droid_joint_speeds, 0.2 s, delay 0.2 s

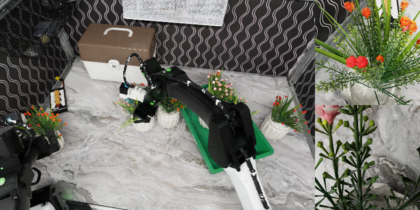R joints 42 138 126 -56 -22 -38, 371 113 91, 1 52 -85, 100 -9 -5, 86. L joints 30 19 24 -40 0 0, 177 408 145, 70 41 -58, 51 -86 0, 99. Camera -75 -21 720, 61 9 -79, 14 -99 0

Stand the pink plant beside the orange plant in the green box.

[0.01, -0.01, -0.04, 0.03, 0.01, 0.01, 0.55, 0.00, 0.00, 0.00, 0.00, 0.00, 0.00, 0.00]
